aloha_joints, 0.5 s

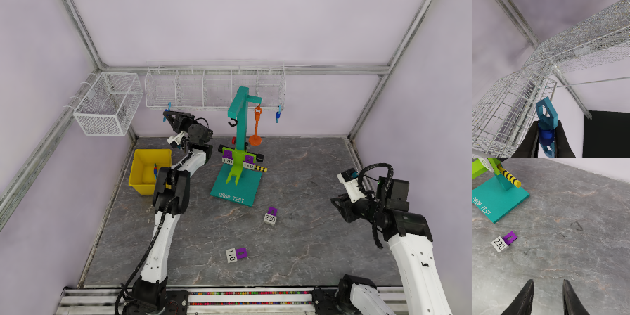R joints -12 52 52 -50 -25 -26, 259 -286 216, 66 29 -69, 40 -92 0, 30. L joints -15 147 120 69 -72 -106, 605 314 287, 47 86 21, -78 29 55, 15. Camera -102 56 877, 63 -1 -77, -1 -100 1
[-0.259, 2.568, 2.103, 1.196, -1.250, -1.855, 0.17, -0.205, 0.910, 0.912, -0.869, -0.429, -0.460, 0.33]

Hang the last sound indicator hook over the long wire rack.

[-0.253, 2.631, 2.206, 1.147, -1.243, -1.859, 0.00, -0.205, 0.910, 0.912, -0.869, -0.429, -0.460, 0.33]
